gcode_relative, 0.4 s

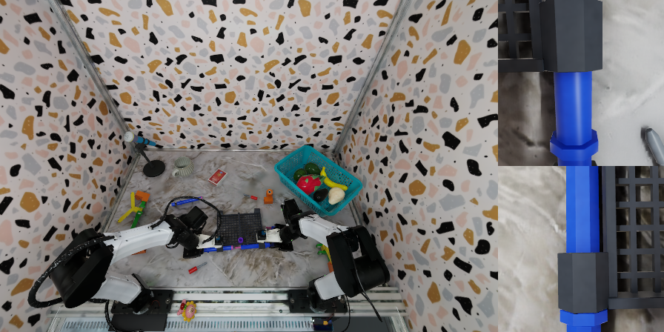R 198 -159 19, -4 48 -87, 100 8 0, 16. L 174 125 25, 1 -23 -97, -100 -7 0, 15. Camera -114 -55 889, 64 -1 -76, 0 -100 1

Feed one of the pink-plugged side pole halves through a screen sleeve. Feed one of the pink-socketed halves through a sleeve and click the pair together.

T1 G91 G1 X-1.0 Y0.0 Z0.7 A0.4 B0.0 C-0.1 S0.0
T2 G91 G1 X0.7 Y-9.4 Z0.2 A0.7 B0.3 C-0.1 S0.0
